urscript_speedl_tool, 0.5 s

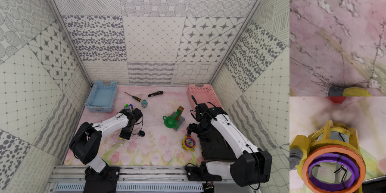R 315 746 281, -13 98 -14, 91 6 -42, 79. L -118 822 344, -18 98 9, -23 5 -97, 66. Camera 886, 1 77 63, 100 -1 0

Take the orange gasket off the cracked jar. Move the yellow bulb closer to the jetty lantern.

speedl(in_tool([0.000, 0.000, 0.000, 0.00, 0.00, 0.00]), a=5) # right
rq_move(42) # right
speedl(in_tool([-0.024, -0.004, 0.006, -0.02, -0.11, 0.04]), a=5) # left
rq_move(72) # left
